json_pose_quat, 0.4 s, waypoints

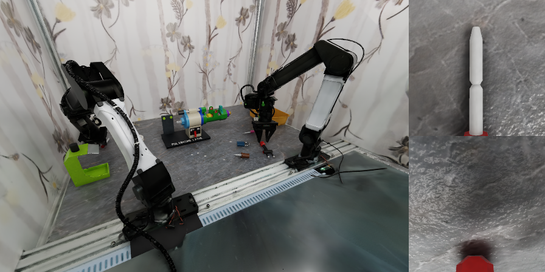R 175 -217 35, -18 5 -98, -34 -94 1, 37. L 480 485 22, 44 -15 -89, -27 -96 3, 28. Camera -328 326 430, 80 -37 -48, -42 -91 0
{"right": {"position": [0.175, -0.217, 0.035], "rotation": [0.010, -0.980, 0.172, 0.095], "gripper": 0.037}, "left": {"position": [0.480, 0.485, 0.022], "rotation": [0.045, 0.963, -0.131, 0.233], "gripper": 0.028}}

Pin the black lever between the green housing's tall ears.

{"right": {"position": [0.172, -0.215, 0.016], "rotation": [0.016, -0.981, 0.171, 0.094], "gripper": 0.038}, "left": {"position": [0.482, 0.485, 0.015], "rotation": [0.045, 0.963, -0.132, 0.232]}}
